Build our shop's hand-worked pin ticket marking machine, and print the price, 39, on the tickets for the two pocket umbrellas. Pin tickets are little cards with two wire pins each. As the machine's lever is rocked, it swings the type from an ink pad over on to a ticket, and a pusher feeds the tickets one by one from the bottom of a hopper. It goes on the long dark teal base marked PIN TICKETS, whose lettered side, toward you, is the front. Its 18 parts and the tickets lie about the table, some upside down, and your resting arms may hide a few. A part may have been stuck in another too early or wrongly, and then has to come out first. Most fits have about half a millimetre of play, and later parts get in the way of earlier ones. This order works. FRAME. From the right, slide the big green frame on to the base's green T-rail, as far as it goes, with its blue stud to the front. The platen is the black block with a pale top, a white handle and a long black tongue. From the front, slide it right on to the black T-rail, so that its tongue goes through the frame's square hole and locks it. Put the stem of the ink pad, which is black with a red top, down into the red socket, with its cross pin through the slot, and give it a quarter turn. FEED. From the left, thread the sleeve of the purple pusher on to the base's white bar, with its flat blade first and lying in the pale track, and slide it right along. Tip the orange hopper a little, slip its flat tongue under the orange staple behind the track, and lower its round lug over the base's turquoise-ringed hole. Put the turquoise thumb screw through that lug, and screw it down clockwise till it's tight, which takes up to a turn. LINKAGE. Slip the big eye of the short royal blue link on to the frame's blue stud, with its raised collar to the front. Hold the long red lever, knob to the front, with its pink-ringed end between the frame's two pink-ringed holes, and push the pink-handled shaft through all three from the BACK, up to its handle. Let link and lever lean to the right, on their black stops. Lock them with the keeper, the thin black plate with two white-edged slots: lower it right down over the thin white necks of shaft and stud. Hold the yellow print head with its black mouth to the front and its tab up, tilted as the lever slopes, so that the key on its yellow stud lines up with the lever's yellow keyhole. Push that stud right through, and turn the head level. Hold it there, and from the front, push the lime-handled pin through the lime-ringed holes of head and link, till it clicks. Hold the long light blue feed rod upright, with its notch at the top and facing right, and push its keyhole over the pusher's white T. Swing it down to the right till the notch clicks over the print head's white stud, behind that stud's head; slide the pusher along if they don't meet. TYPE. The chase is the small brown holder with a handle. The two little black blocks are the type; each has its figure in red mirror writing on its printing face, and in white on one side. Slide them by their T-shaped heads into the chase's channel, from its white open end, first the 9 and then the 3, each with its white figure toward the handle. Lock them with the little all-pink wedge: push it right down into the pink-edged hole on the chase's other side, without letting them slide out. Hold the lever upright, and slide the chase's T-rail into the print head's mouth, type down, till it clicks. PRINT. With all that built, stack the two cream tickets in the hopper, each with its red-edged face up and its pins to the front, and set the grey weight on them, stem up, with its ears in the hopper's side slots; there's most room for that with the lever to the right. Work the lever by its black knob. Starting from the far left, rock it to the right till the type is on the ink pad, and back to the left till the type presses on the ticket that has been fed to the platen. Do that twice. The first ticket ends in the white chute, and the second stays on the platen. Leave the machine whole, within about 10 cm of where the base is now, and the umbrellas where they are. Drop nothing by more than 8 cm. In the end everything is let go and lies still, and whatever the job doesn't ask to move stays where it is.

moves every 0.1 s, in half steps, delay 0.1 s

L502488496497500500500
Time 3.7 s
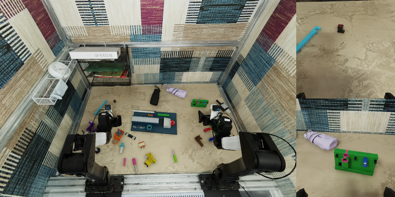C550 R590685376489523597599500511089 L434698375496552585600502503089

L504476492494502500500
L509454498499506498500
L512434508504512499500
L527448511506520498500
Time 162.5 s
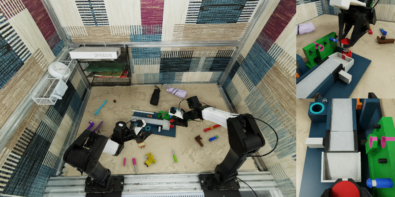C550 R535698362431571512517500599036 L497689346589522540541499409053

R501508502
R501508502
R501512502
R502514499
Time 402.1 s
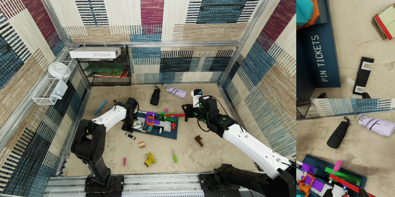C550 R549658365465557574594524526032 L470702349509600503464506407039

R500500463491442468500 L473504471497528518500
R498496457492440472500 L479498476498522513500
R498492452494438474500 L483496477498516510500
R499484449495438478500 L489492481498512507500
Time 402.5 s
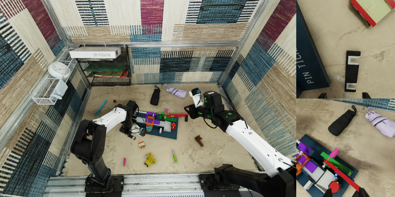C550 R552658362458565563588510547032 L467704347503600501455502411039

R500480445496438483500 L491490484497508505500
R501478442495444488500 L494488487498506504500
R498478442496450493500 L497490487498506504500
R496480446497458497500 L497490487497506503500
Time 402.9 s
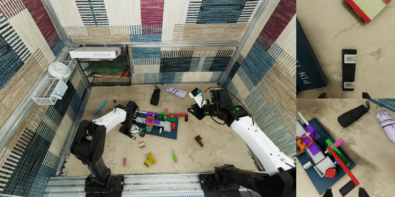C550 R554655358451569553575501566032 L466704346502600502454502411039

R493482451497466500500 L497488487497506503500
R492480457497474503500 L497490487
R492476460498478504500 L497492490
R495472463500480506500 L498496494
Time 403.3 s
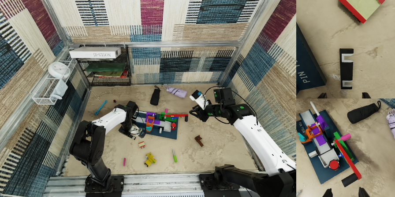C550 R555654354447571547566499575032 L466703345501600501452501413039

R494470465500482506500 L497498497
R494468465501484507500
R491472468499488508500
R491476471499490508500
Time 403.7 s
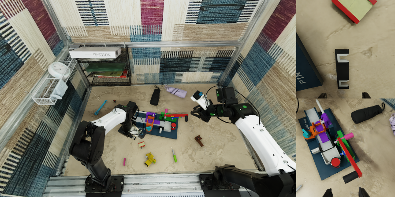C550 R556653353446571545562498578032 L466703344500600500451500413039

R491476474499492508500
R491476477499494508500 L503498503
R491476477496496508500 L501498504
R491476477496496508500 L501498504
